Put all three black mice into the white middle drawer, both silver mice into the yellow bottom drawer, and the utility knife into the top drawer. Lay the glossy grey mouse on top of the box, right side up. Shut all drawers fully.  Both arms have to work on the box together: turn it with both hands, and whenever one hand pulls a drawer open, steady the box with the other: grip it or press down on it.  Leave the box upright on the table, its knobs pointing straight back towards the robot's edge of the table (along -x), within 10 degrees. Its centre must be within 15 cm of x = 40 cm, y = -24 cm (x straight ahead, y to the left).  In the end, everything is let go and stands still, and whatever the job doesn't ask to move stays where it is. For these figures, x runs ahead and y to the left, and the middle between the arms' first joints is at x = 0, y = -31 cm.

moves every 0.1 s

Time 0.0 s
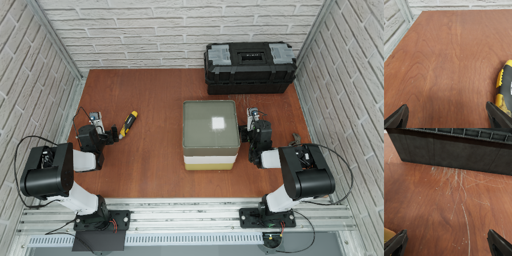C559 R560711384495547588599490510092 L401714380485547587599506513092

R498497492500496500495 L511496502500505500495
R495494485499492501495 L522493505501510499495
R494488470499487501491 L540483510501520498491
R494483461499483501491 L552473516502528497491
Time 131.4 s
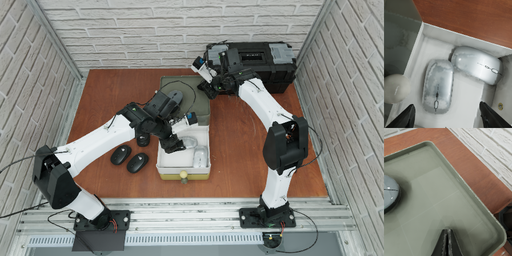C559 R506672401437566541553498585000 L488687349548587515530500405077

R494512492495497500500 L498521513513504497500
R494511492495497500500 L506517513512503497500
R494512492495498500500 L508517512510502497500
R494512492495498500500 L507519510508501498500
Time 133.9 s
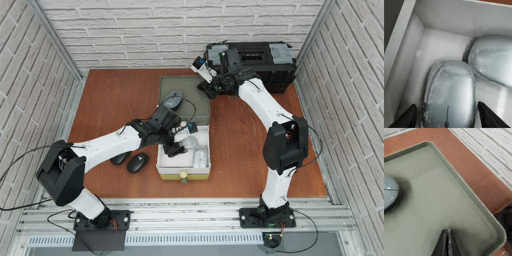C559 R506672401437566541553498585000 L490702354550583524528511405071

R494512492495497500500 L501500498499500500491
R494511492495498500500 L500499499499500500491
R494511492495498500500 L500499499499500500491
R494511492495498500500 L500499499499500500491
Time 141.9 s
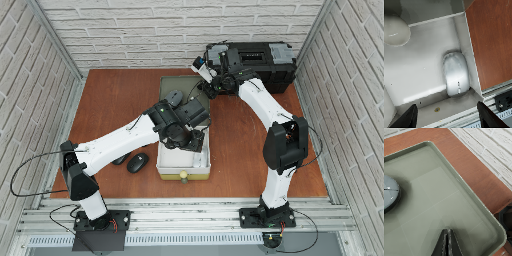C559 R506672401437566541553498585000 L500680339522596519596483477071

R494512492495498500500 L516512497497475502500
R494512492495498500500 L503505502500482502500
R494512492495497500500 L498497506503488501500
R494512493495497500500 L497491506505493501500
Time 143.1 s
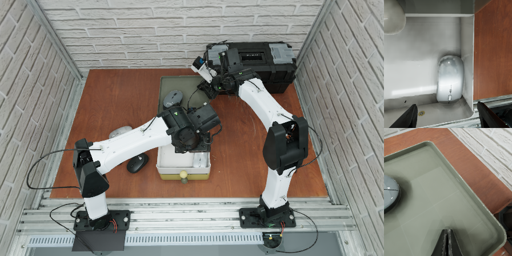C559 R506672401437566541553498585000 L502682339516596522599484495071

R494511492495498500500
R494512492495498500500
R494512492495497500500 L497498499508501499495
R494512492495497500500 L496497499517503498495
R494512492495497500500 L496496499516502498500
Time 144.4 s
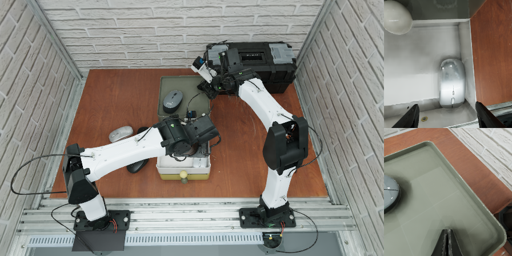C559 R506672401437566541553498585000 L501682338517592536598485491067

R494511492495498500500
R494511492495497500500
R494512492495497500500
R494512492495497500500
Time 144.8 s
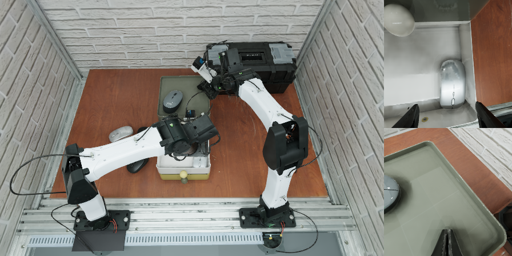C559 R506672401437566541553498585000 L501682339517592536598485491067

R494511492495498500500
R494512492495498500500
R494512492495498500500 L502510498
R494512492495497500500 L504519497499500500500
R494512492495497500500 L506527496
R494512492495497500500 L510528496498500499500
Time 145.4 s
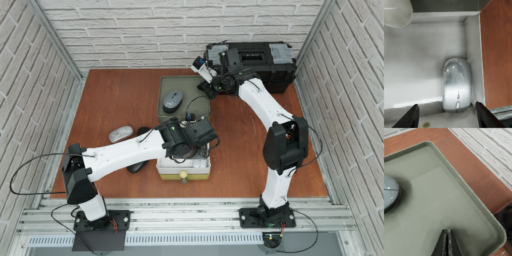C559 R506672401437566541553498585000 L500687338516592535599487491067

R494512492495498500500 L513527497
R494511492495498500500 L514527497498499498500
R494512492495498500500 L514528497
R494512492495497500500 L514529497
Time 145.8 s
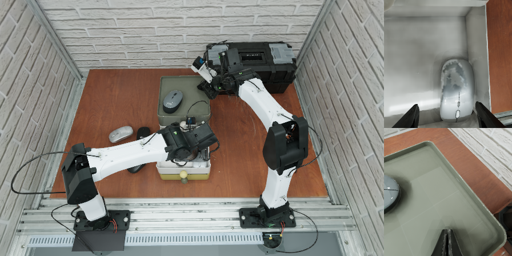C559 R506672401437566541553498585000 L502693338517592536598485492067

R494512493495498500500 L513529498
R494511492495497500500 L512529497
R494512492495497500500 L510526497
R494512492495497500500 L509525496
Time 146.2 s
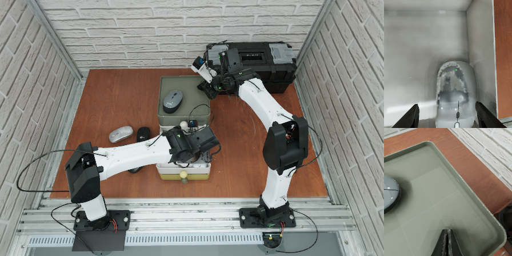C559 R506672401437566541553498585000 L503698339518592536598484493067

R494512492495498500500 L508520496
R494511492495498500500 L507517496
R494512492495498500500 L501515496
R494512492495497500500 L495514497497501502500
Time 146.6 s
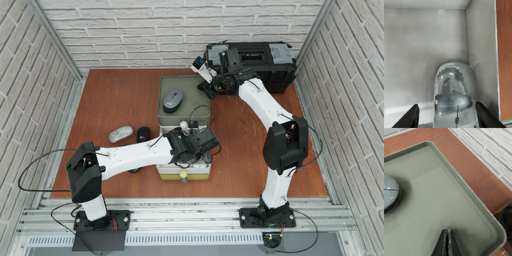C559 R506672401437566541553498585000 L503700339518592536598484493067

R494512492495497500500 L490514497497501502500
R494512492495497500500 L489508498
R494512492495498500500 L486506500
R494512492495498500500 L483505500497501501500
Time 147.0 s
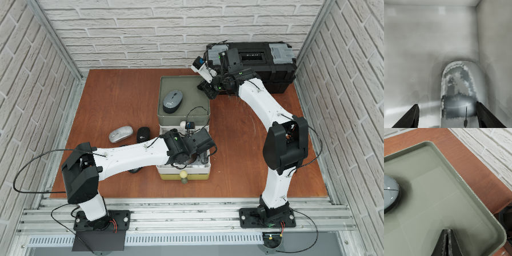C559 R506672401437566541553498585000 L500701339518591536598483493067

R494512492495498500500 L483506499497501502500
R494512492495497500500 L483507498497502502500
R494512493495497500500 L488507497497502502500
R494512492495497500500 L493507496497502502500
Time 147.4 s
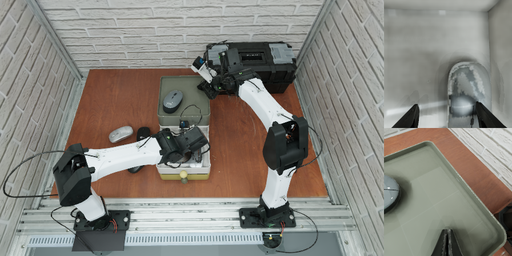C559 R506672401437566541553498585000 L496700340519591537598483493067

R494512492495498500500 L497499495496502503500
R494512492495498500500 L499491494496502503500
R494511492495498500500 L502480495495502505508
R494511492495497500500 L507471497493503506508
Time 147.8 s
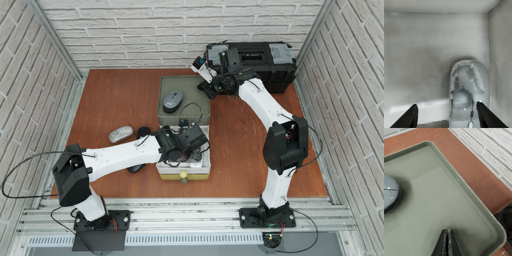C559 R506672401437566541553498585000 L496695340517592536598484493072

R494512492495497500500 L511467498490504510505
R494512492495497500500 L510474496486505516500
R494512492495498500500 L503486493484505519500
R494512492495498500500 L496494490484504520500
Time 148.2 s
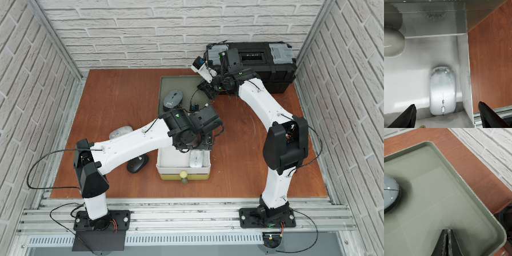C559 R506672401437566541553498585000 L503682344516593533599487491074

R494512492495498500500 L489503487486503517500
R494512492495497500500 L487509487489503513500
R494512493495497500500 L488514488491502510500
R494511492495497500500 L493513491493501507500
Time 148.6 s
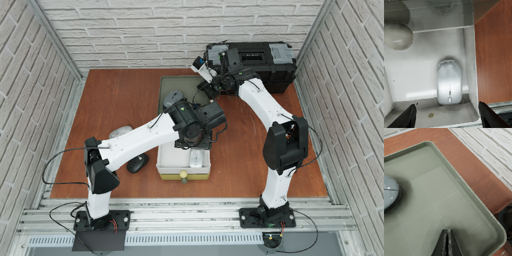C559 R506672401437566541553498585000 L502680342507596526599496490074

R494511492495498500500 L497512493494501505500
R494511492495498500500 L499511494495501504500
R494512492495498500500 L500510496495501503500
R494512492495497500500 L501507498497501502500
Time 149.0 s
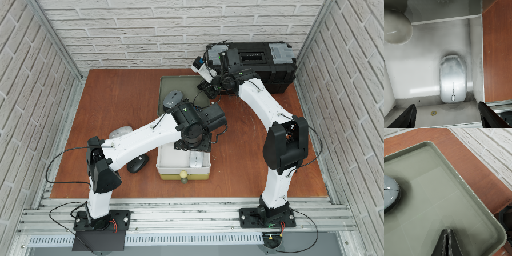C559 R506672401437566541553498585000 L500683341503598521599500489074

R494512492495497500500 L501502499
R494512492495497500500 L501498500
R494512492495498500500 L501497501
R494512492495498500500 L501498501
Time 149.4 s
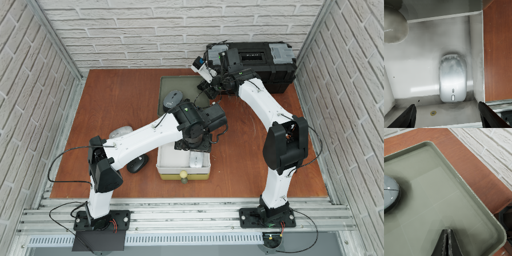C559 R506672401437566541553498585000 L501683340502598521599500489074

R494511492495498500500
R494512492495497500500
R494512492495497500500
R494512492495497500500 L501509500501499498500
R494511492495498500500 L503518500501499496500
R494512492495498500500 L504529500502498494500
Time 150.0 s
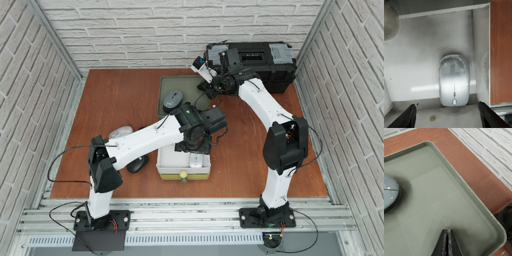C559 R506672401437566541553498585000 L500687340501598520599501488074

R494512492495498500500 L507529501504498490500
R494512492495497500500 L511521503505497487500
R494512492495497500500 L514514505506497486500
R494512492495497500500 L516509506505498488500
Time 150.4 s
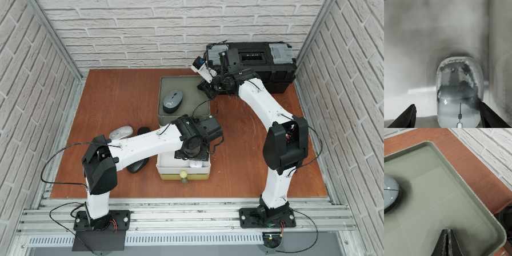C559 R506672401437566541553498585000 L500700340504598520599499489074

R494511492495498500500 L513508505504498490500
R494512492495498500500 L510505503503498492500
R494511492495498500500 L506505501502498494500
R494512492495497500500 L504501500502498495500
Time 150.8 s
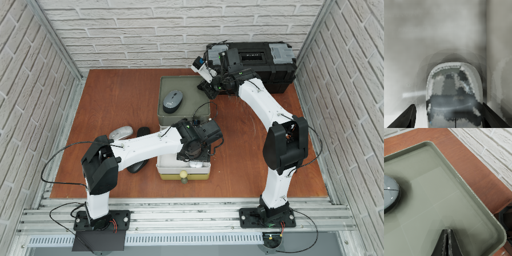C559 R506672401437566541553498585000 L502704340507597521599495490074

R494512492495497500500 L503498500502499496500
R494512492495497500500 L503496500502499496500
R494512492495498500500 L502495500502499497500
R494512492495498500500 L502495500501499497500
R494512492495498500500 L502495500501499497500
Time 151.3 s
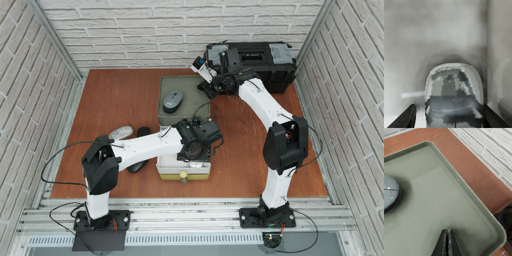C559 R506672401437566541553498585000 L502704340508597522599495490074

R494512492495497500500 L502495500501499497500
R494512493495497500500 L501495500501499497500
R494511492495497500500 L501495499
R494512492495498500500 L500497499
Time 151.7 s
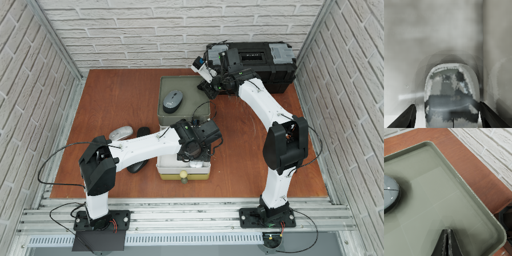C559 R506672401437566541553498585000 L502703341510597523599492491074

R494511492495498500500
R494511492495498500500 L499502499
R494512493495497500500 L499502498
R494512493495497500500 L499502499
R494511492495497500500 L499502499
R494511492495498500500
R494512492495498500500
R494512492495498500500 L500501500500500501495
R494512492495497500500 L500501500500500501495
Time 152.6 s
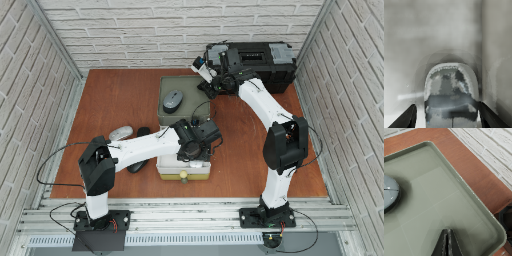C559 R506672401437566541553498585000 L502703341511597523599491491072

R494512492495497500500 L500501500500500500491
R494511492495497500500 L501500501500500500491
R494512492495498500500 L501501501500500500491
R494511492495498500500 L500501500500500500491
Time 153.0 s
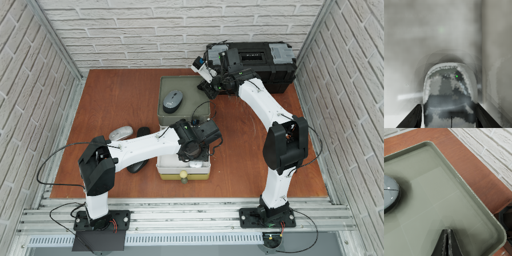C559 R506672401437566541553498585000 L503703341511597523599491491061

R494512492495498500500 L501500500501500500491
R494512493495497500500 L500500500500500500491
R494512492495497500500 L500501501500500500491
R494511492495497500500 L499501501500500501495
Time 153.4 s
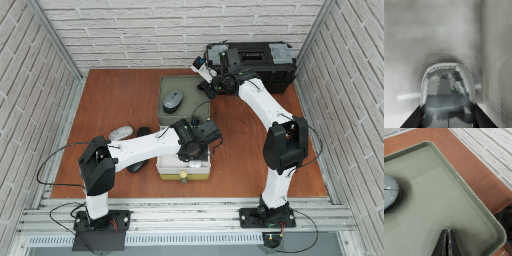C559 R506672401437566541553498585000 L503703341511597523599491491055

R494512492495498500500 L500501500500500500495
R494512492495498500500 L499489501500500500495
R494512492495498500500 L498476502500500500506
R494511492495497500500 L497454502
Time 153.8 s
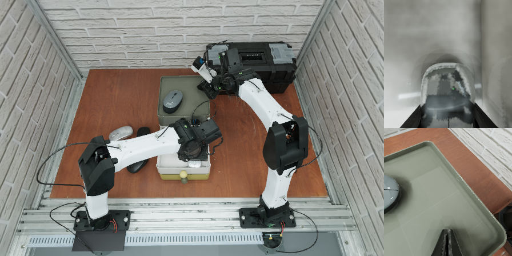C559 R506672401437566541553498585000 L503700341510597523599491491055

R494512492495497500500 L498435503
R494512492495497500500 L481433501500502500500
R494512492495498500500 L462441498499503502500
R494512492495498500500 L436463494498504505500
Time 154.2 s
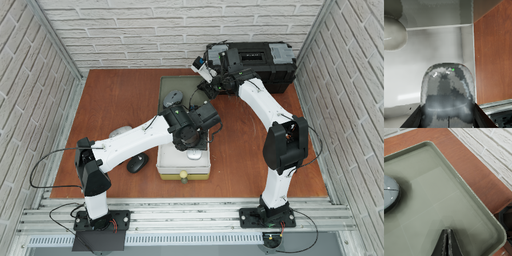C559 R506672401437566541553498585000 L499681342513596525599489491055

R494512492495498500500 L424472493498505504500
R494512492495497500500 L419482493499506502500
R494512493495497500500 L421491495499507502500
R494511492495497500500 L427500498499508501500
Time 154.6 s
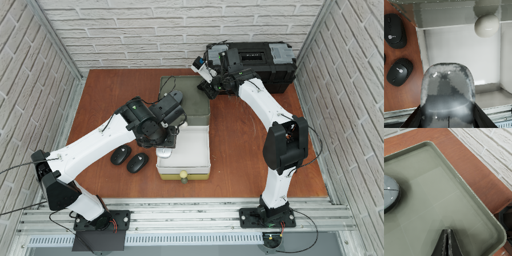C559 R506672401437566541553498585000 L473676341511597523599491490055

R494512492495498500500 L431505500500509500500
R494511492495498500500 L433509502500509499500
R494512492495498500500 L436510504501510498500
R494512492495497500500 L439512507502511498500
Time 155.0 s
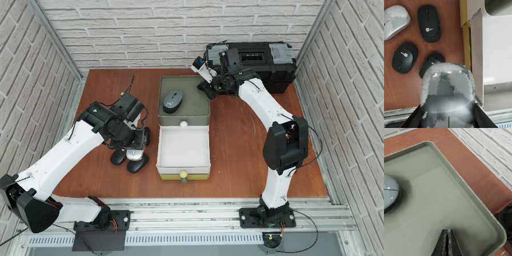C559 R506672401437566541553498585000 L447680341509597520599493491055

R494512492495497500500 L440515508503512498500
R494511492495497500500 L442519510503513498500
R494511492495498500500 L443520511504514497500
R494512492495498500500 L445523513504515497500
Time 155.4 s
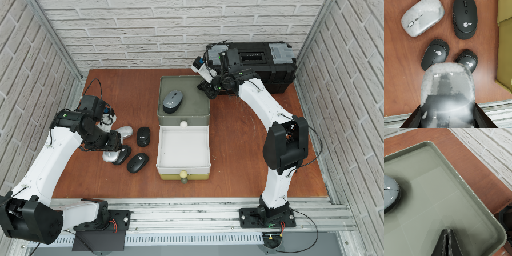C559 R506672401437566541553498585000 L424687342509598518599492490055

R494511492495498500500 L446524515505516497500
R494512492495497500500 L448528518506516498500
R494512492495497500500 L448533520505517498500
R494512492495497500500 L456538520505517498500
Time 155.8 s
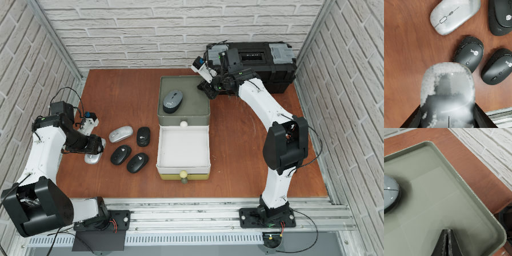C559 R506672401437566541553498585000 L404697344512598517598491485055

R494512492495498500500 L463539520506516498500
R494512492495498500500 L481538517507514498500
R494512492495498500500 L493536515507511499500
R494512492495498500500 L501533512507508499500
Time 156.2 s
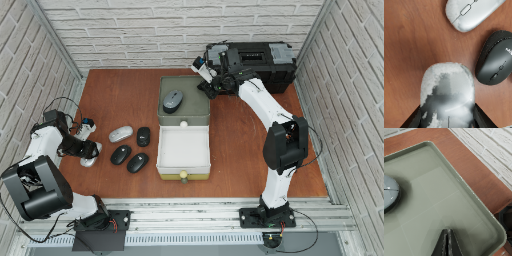C559 R506672401437566541553498585000 L396711346514598517597490476055

R494512492495497500500 L502531512506505499500
R494512493495498500500 L501524512506503498500
R494512493495498500500 L501517512505503498500
R494512492495497500500 L501512511505502498500
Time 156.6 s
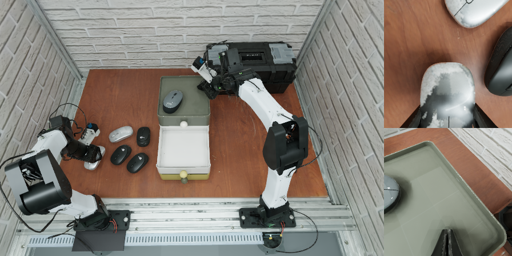C559 R506672401437566541553498585000 L396718347514597517596491474055

R494512492495497500500 L502510509505502498500
R494512492495497500500 L503511506504502497500
R494512492495498500500 L504511505503502497500
R494512492495498500500 L504508505502502497500
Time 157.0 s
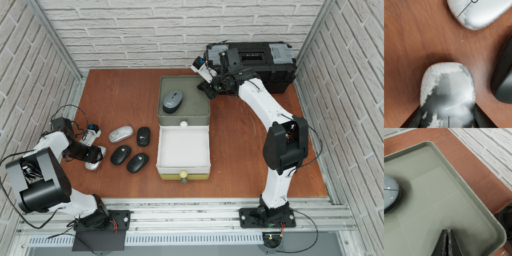C559 R506672401437566541553498585000 L396721347514597519596492473055

R494512492495498500500 L503505505502501497500
R494512492495497500500 L503502505502501497500
R494512493495498500500 L504502504502501497500
R494512492495497500500 L504502503502501497500
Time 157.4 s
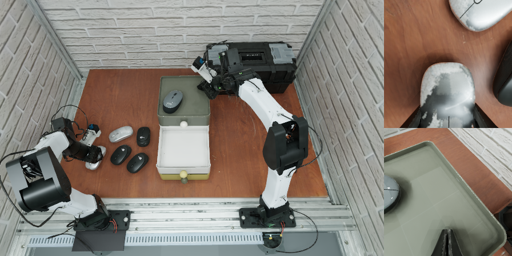C559 R506672401437566541553498585000 L396722348513597520596492473055

R494512492495497500500 L504502503502501497500
R494511492495497500500 L504502502501501497500
R494512492495498500500 L503501501
R494511492495498500500
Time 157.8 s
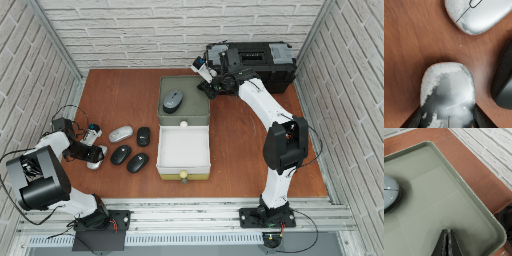C559 R506672401437566541553498585000 L397722349516597520596490472055

R494512492495498500500
R494512492495497500500
R494512493495497500500
R494512492495497500500
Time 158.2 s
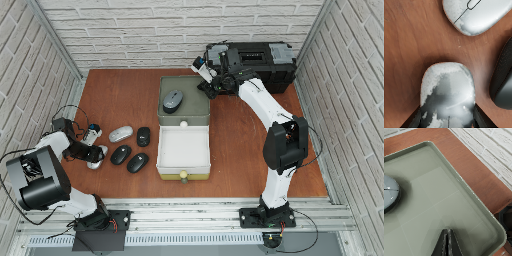C559 R506672401437566541553498585000 L397722349517596521595490472055

R494511492495498500500 L499500500500500500517
R494511492495498500500 L499500500500500500517
R494512492495498500500 L499500500500500500512
R494512493495497500500
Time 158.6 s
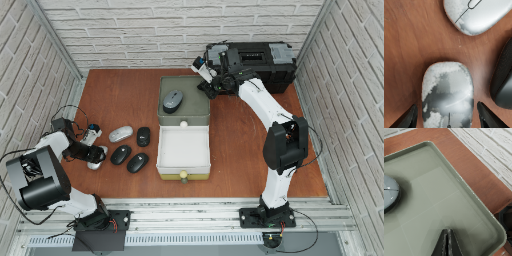C559 R506672401437566541553498585000 L397722349517596521595490472071

R494512492495497500500
R494512492495497500500
R494512492495498500500 L500490500
R494511492495498500500 L500480500
R494512492495498500500 L499461501
R494511492495497500500 L499445502
R494511492495497500500 L507438502507503500508
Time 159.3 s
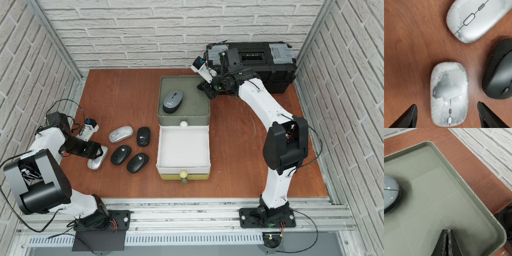C559 R506672401437566541553498585000 L396712351516596523595491472073

R494512492495498500500 L516441499511506499508
R494512492495498500500 L537457497516510497505
R494512492495498500500 L553468501520513495500
R494512493495497500500 L562488504524516494500
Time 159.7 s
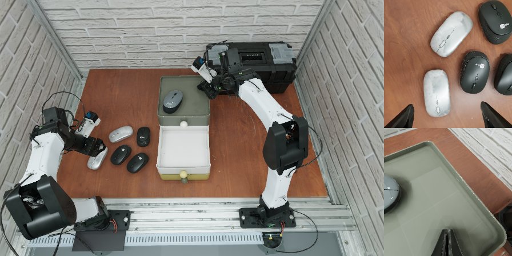C559 R506672401437566541553498585000 L406699351520591537592496460079

R494512492495497500500 L560504506526514494500
R494512492495497500500 L543513508527511494500
R494512492495498500500 L529512513528510495500
R494511492495498500500 L512500518524505496500
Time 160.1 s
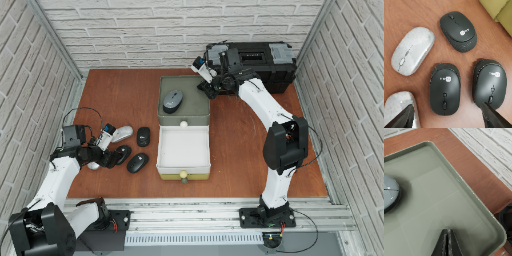C559 R506672401437566541553498585000 L421708348531581549585499447079

R494511492495498500500 L506490520518503498500
R494512492495497500500 L502484519514502500500
R494512492495497500500 L501486514510501500500
R494511492495497500500 L501489509507501500500
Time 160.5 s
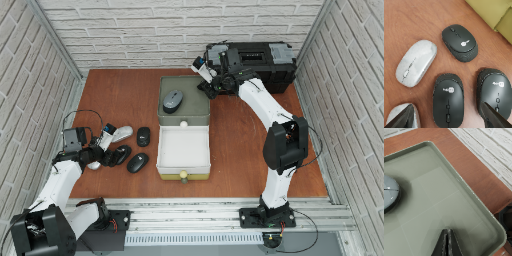C559 R506672401437566541553498585000 L421707351533576556584503446079

R494512492495498500500 L501491506506500500500
R494512492495498500500 L501493505504500500500
R494512492495498500500 L501496503
R494512492495497500500
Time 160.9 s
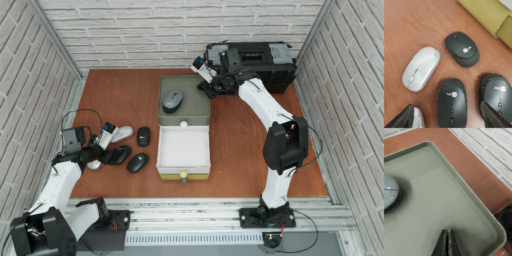C559 R506672401437566541553498585000 L421704353533573560584506446079

R494512492495497500500
R494511492495497500500
R494511492495498500500
R494512492495498500500
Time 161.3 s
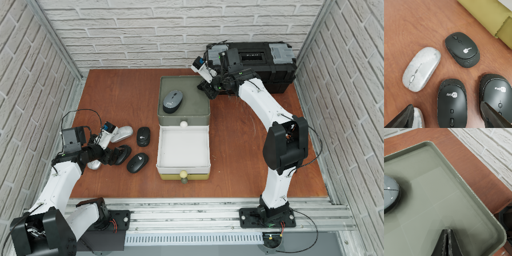C559 R506672401437566541553498585000 L421704353533573560584506446079

R494512492495498500500 L500512498499502500500
R494512492495497500500 L500523498500503500500
R494512493495498500500 L500535497500504500500
R494512492495497500500 L500538498501505501500
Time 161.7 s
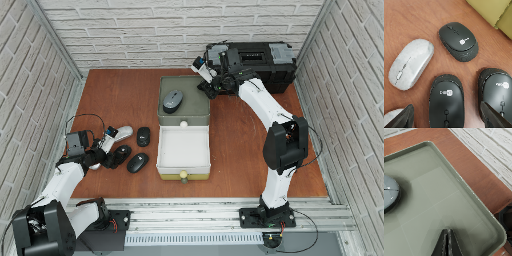C559 R506672401437566541553498585000 L422713350535575556583503444079

R494512492495497500500 L498530503503504501500
R494512492495497500500 L498523507505503502500
R494512492495498500500 L497514509506502502500
R494512492495498500500 L497509508506501502500
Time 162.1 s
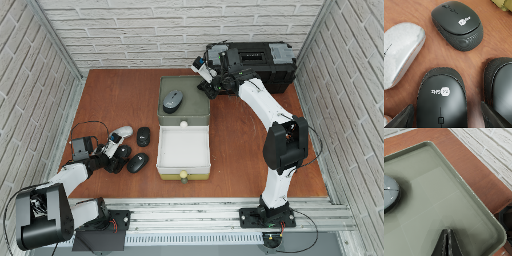C559 R506672401437566541553498585000 L422722350536575555582502443079

R494512492495498500500 L497503507505501502500
R494512492495497500500 L498500505504501501500
R494512492495497500500 L498500503
R494511492495497500500 L498501501
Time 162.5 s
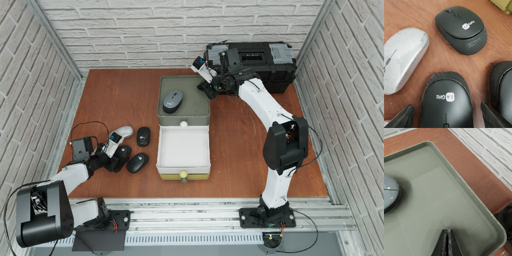C559 R506672401437566541553498585000 L422721352536573558582505443079

R494511492495498500500 L499503499500501501495
R494512492495498500500 L499503499499501501495
R494512492495498500500 L499503498499501501491
R494512492495497500500 L499502499499500500491
